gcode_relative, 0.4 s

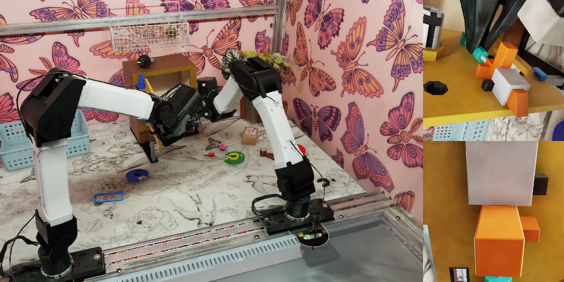R 426 -21 156, -4 100 -3, -1 2 100, 12. L 290 -3 193, 89 4 -46, -42 -33 -84, 3. Camera -685 148 715, 82 -26 -51, -30 -95 0

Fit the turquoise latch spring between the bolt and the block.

T1 G91 G1 X-2.3 Y0.7 Z-0.3 A0.5 B0.2 C0.5 S0.0
T2 G91 G1 X0.0 Y0.0 Z0.0 A0.0 B0.0 C0.0 S2.3
